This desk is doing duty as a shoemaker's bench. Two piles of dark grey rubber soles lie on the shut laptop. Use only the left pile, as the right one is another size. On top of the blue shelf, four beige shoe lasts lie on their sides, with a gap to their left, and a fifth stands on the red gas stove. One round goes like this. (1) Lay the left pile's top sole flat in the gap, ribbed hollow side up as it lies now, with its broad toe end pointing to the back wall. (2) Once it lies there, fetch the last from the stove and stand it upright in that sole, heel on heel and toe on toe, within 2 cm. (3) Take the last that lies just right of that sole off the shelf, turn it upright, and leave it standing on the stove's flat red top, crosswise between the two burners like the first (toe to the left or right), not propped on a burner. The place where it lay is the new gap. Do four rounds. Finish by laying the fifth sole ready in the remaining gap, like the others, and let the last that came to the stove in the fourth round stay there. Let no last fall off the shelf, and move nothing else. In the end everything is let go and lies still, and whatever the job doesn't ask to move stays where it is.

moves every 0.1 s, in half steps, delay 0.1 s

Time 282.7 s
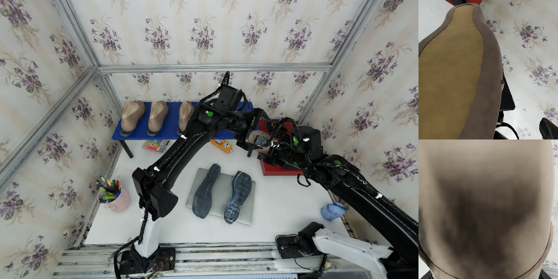C549 R554626357466551579542434562077 L550608350590543500533431565094

R495448503516496507490 L447520518493492514500
R495456503514496507490 L415492513496494509500
R495472505509498504490 L393464506499496506500
R497492503 L400480501522504513484
L418504498546512520484
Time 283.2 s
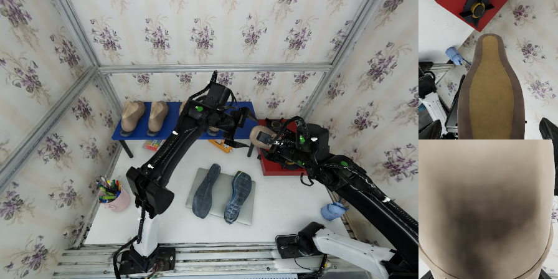C549 R554619357463544582543430557077 L537611355587550504533437570090

R500506500 L450558497565522534491
R500506500 L469606509577524548500
R521514518493504485490 L478632519584528554500
R541522536485508473490 L479634525591532557500
R583538557473512453490 L470622521595536558500
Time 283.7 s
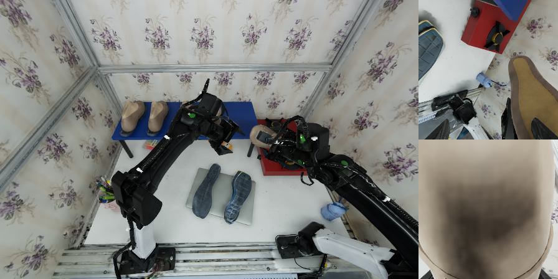C549 R555618359465545582542429557077 L527632353571569512561430539078

R613558564461514437490 L459606520598538560500
R640580554445510429490 L452594515596542560500
R653594539433506425490 L445590513590544561500
R659602529420498428490 L443584511582542561500
R661606520411494434490 L441578510573540559500
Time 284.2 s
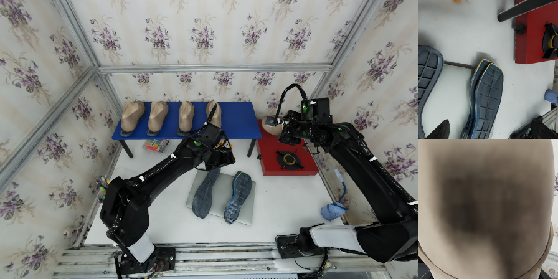C549 R581623378495570571523431569077 L516658349548582529587452490078

R638614528409488445490 L446560506564538555500
R616624531408486456490 L448548506559534550500
R571634531417486468490 L455532508549530542500
R540638530424488474490 L461524507543524537500
R516634507434490482490 L469512509536520531500
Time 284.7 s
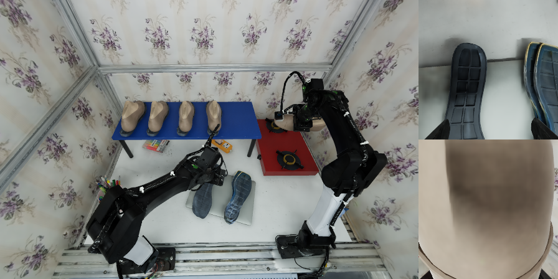C549 R602641400514590542507456590077 L505673345531585543591486462078

R511624493441492485490 L477508507529516526500
R508612473448494487490 L486496511522510517500
R506604466452496488490 L493492514517506510500
R505602458457498489490 L496488511512504506500
R502604456461498491490 L498488509509502504500
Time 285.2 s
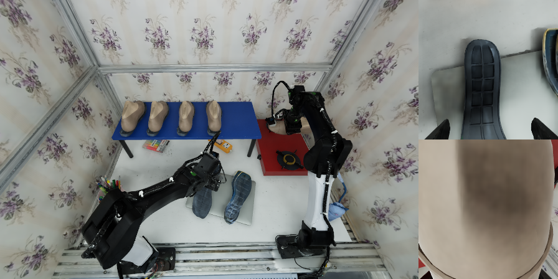C549 R603658408516594530502469595077 L502675345527583549589498455078

R502602456465500492490 L497490507507502504500
R500608457465500492490 L497492507507500504500
R500598455465500492490 L499494504
R500590455468500493490 L501496504
R500574449468500493490 L500496502
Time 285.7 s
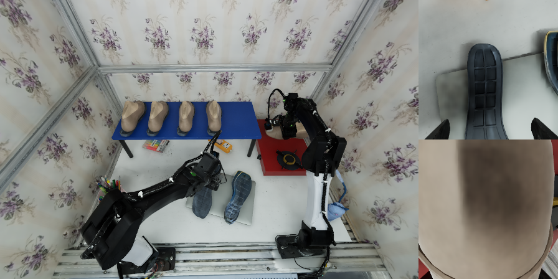C549 R603670410516595527502472596077 L502674346525582551589501454078

R502560444468500493490
R501550442468500493490
R501548440466500494490
R500550436466500494490
R502550436464500494490
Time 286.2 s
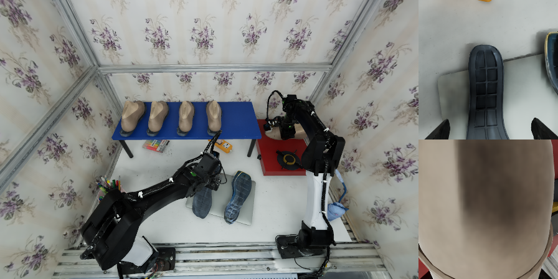C549 R603672411517595528502472596077 L502674346525582552589502454078

R500546436466500494490
R500534445470500497490
R500518455477500497490
R501504467485500499490
R502502475490500500490
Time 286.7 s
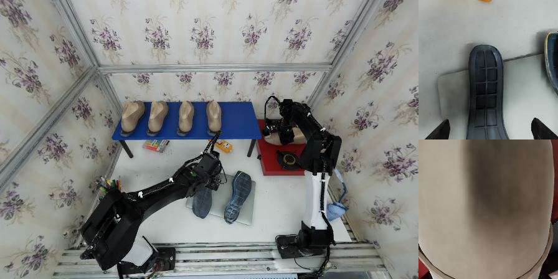C549 R603678406519597517500482598077 L502674346525582552589502454078

R500500484494500499490
R501500487
R500498492
R501498494
R499496494
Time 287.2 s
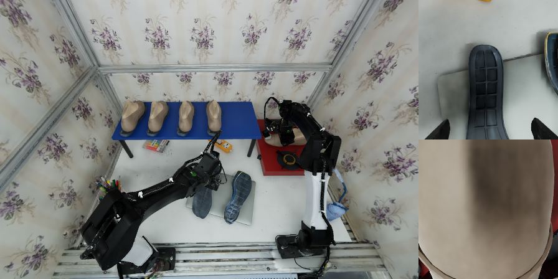C549 R603678404520597515499485599077 L502674346525582552589502454078

R499496496
R499496496
R499496496
R499496496
R499496496
R499496496
R497496497
R497496497
R499496496499502502519
R499496496499502502519
R500496498500502502517
R498498509
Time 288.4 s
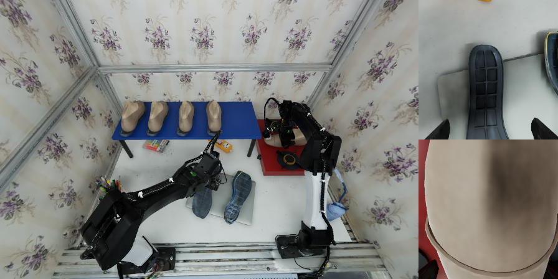C549 R603678402520597512501488599094 L502674346525582552589502454078

R497502515
R497506513
R494478508
R488450503
R487418499504500499500 L502504508505500497500
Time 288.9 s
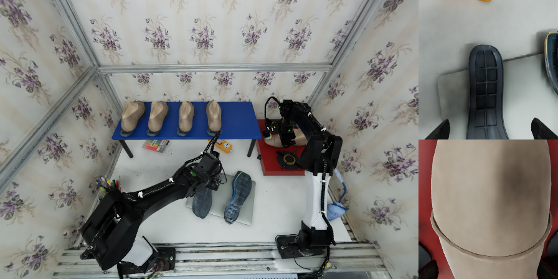C549 R603674403520597515501485599094 L502674346525582552589502454078

R486404491504498499500 L506510515511502493500
R493422485503498497500 L508518527520502489500
R501444485503498497500 L507532531524502486500
R509468488503498497500 L508538533526502488500
R514464497509498496500 L509536537527500485500
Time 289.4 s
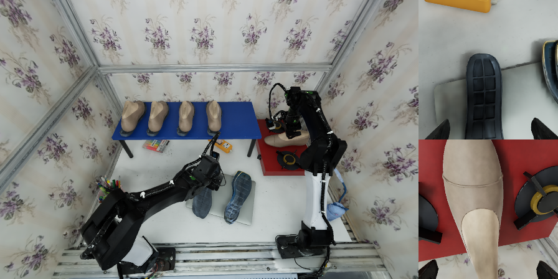C549 R603657403520596522501478597094 L504676348531575559588500453078

R510468500509498496500 L506538536524500488500
R507480504507498496500 L501540533522498491500
R507498504 L500540527521498491500
R505508505 L496544519519498494500
R507508504 L491544516517498494500
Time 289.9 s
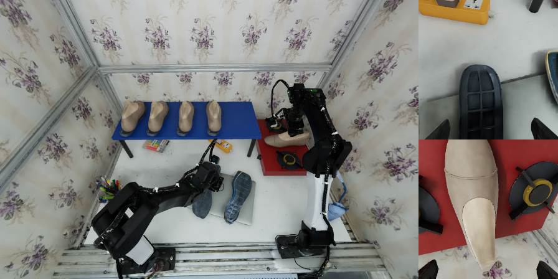C549 R603652403520595526501473596094 L506682352537566565588499452078

R506504507 L491540512516496496500
R505504505 L491532512514496497500
R505504503 L488528511512496497500
R505504503 L489522507508496500500
R504502501 L486520503
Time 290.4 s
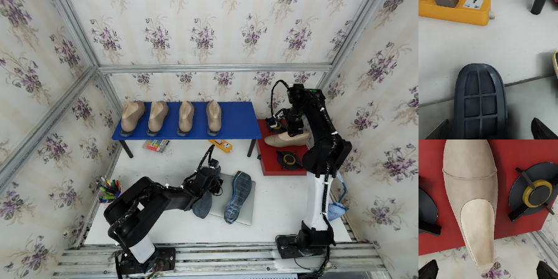C549 R603653403520594527500473596094 L507687353539559570588499452078

L486520501
L485522499
L483524498
L483526498499498506500
L485524497497498505460
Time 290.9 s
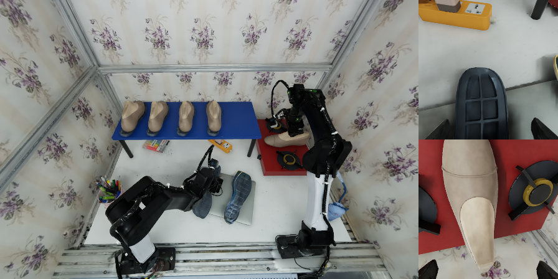C549 R603653403521594526500473596094 L507687354539558571588499453078

L489516498499498502460
L494506501500500500460
L498504499500502500460
L498504499498500500460
L498504499498500500460
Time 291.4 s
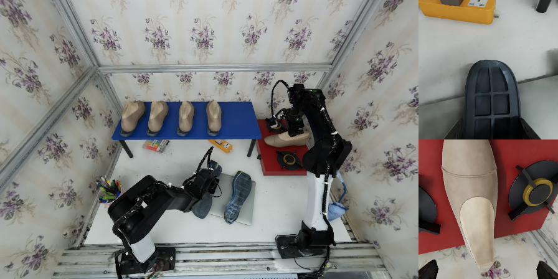C549 R603653403521594527500473596094 L505689354537558572588501453052

L498504499
R500504498 L498504499
R500504498 L498504499
R500504500 L498504499
R500504498 L498504499
R500504500 L498504499
R500504500 L498504499
R500504500 L498504499
R500504500 L498504499
R500504500
R500504500 L500504498
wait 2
R480488492505500511487 L500484498496500501490
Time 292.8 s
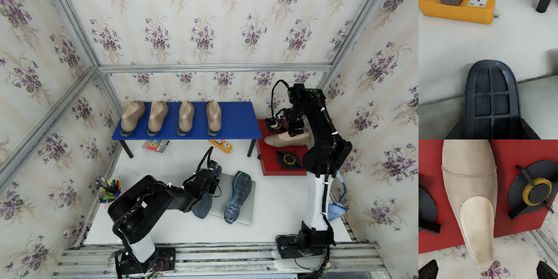C549 R603653403521594527500473596094 L505689354538558572588501453052

R462470486513502522487 L500466498493500504490
R431438467524504540492 L500438498491500504490
R404394457539506555500 L502410500489500505490
R384364443551508568500 L514382507493504504490
R368360436554506576500 L526358515498510500490
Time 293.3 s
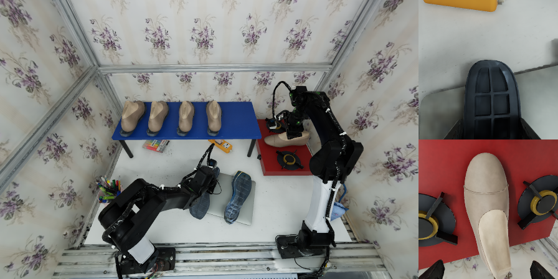C549 R596647394504595532509468594082 L503685352532569565589503454052

R361378423549500581500 L546354520499528504490
R360394419544494582500 L557364518498546511490
R366410410536490584500 L573374514502570516490
R371414404533486583500 L584384507504588519490
R379422403531480579500 L586400499508602519490
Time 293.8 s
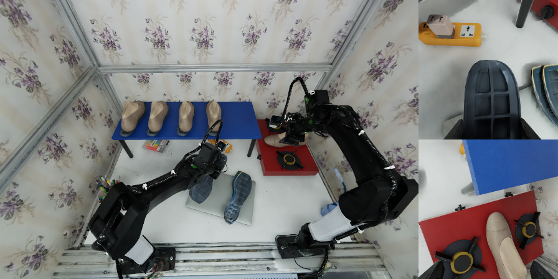C549 R575632372465579551527457586082 L512663358542573554574507433052

R388426405528478576500 L586404490513610513490
R398434415524474570500 L582398481519614504490
R406440423522472567500 L579390478525614494490
R419446434517472558500 L569384472529610485490
R429450440516472552500 L562384465532604478490
